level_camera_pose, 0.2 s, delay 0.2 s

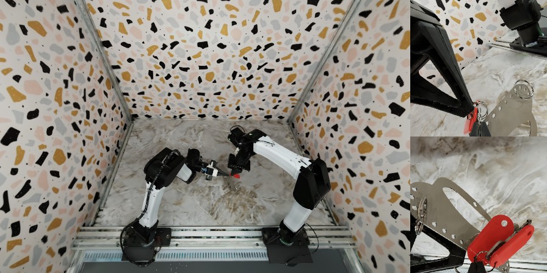R 152 736 394, -24 96 -12, 95 21 -24, 2. L 122 756 394, 95 0 -32, -28 53 -80, 2. Camera 874, 2 76 64, 100 -3 0
R538684349476596488595521476002 L531689348595500468472553420002

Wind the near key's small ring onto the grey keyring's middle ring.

R538686348477596486595519476000 L531687349595500468473556421000
